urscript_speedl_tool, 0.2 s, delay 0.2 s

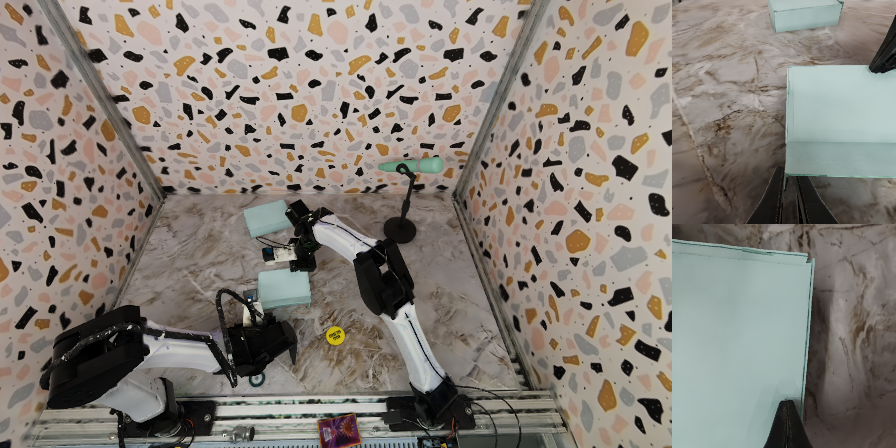R -117 802 517, -39 92 -3, -24 -7 97, 0. L -201 803 374, -17 51 84, 98 0 20, 8. Camera 858, 1 75 66, 100 -1 0

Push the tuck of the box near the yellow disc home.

speedl(in_tool([0.000, 0.000, 0.000, -0.01, 0.03, 0.00]), a=5) # right
rq_move(255) # right
speedl(in_tool([-0.002, 0.001, 0.001, -0.01, 0.00, 0.01]), a=5) # left
rq_move(240) # left
